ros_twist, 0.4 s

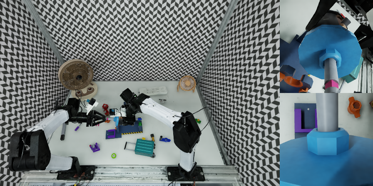R 268 48 156, 4 47 -88, 99 12 10, 72. L 254 165 187, 12 -94 -33, -77 -30 57, 40. Camera -114 -60 871, 64 1 -77, 1 -100 -1

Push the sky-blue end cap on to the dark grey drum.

right_twist: {linear: {x: 0.000, y: 0.000, z: 0.000}, angular: {x: 0.00, y: 0.00, z: 0.00}}
right_gripper: {position: 0.057}
left_twist: {linear: {x: 0.001, y: 0.002, z: -0.001}, angular: {x: -0.02, y: 0.00, z: 0.00}}
left_gripper: {position: 0.040}
